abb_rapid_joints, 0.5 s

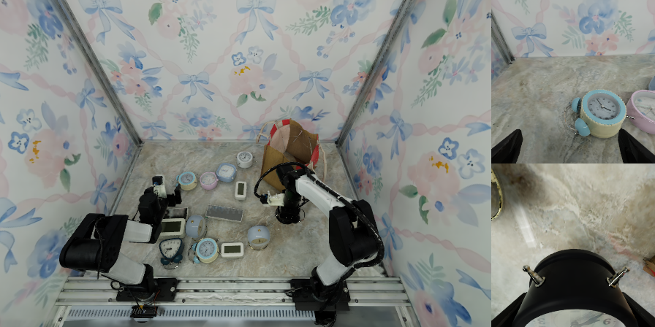R joints 19 95 66 -62 0 -61, 270 -213 80, 0 0 -100, 98 -18 0, 85. L joints -3 89 16 58 -4 2, 376 298 105, 96 3 -27, 2 -100 -4, 92. Camera -120 -42 884, 63 0 -78, 0 -100 0
T_ROB_R: MoveAbsJ [19.1,94.5,66.4,-61.8,0.2,-60.7], vmax, fine, tool0;
T_ROB_R: g_MoveTo 85.4;
T_ROB_L: MoveAbsJ [-2.9,88.8,15.6,58.3,-4.5,1.7], vmax, fine, tool0;
T_ROB_L: g_MoveTo 91.8;

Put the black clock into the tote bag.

T_ROB_R: MoveAbsJ [19.1,93.4,67.4,-64.1,0.2,-60.8], vmax, fine, tool0;
T_ROB_R: g_MoveTo 44.1;
